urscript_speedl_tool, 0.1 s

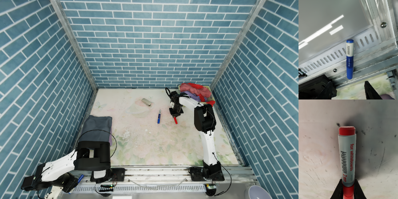R 228 880 548, 0 100 -2, 99 0 17, 16. L -411 821 81, 1 100 0, -89 1 45, 52. Camera 895, 1 77 64, 100 -2 0

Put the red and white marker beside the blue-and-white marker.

speedl(in_tool([0.003, 0.001, -0.001, 0.00, 0.00, 0.00]), a=5) # right
rq_move(255) # right
speedl(in_tool([0.000, 0.000, 0.000, 0.00, 0.00, 0.00]), a=5) # left
rq_move(113) # left
